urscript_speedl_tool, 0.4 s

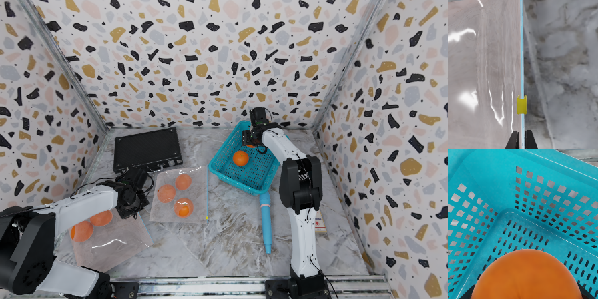R 146 694 634, -3 82 56, 100 3 1, 70. L -335 765 335, -22 94 25, 80 2 60, 3. Camera 792, 2 77 64, 100 -2 0

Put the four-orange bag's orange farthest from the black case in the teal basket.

speedl(in_tool([-0.037, 0.002, 0.067, -0.10, -0.02, 0.07]), a=5) # right
rq_move(81) # right
speedl(in_tool([0.001, -0.003, 0.005, 0.01, 0.01, -0.01]), a=5) # left
rq_move(255) # left
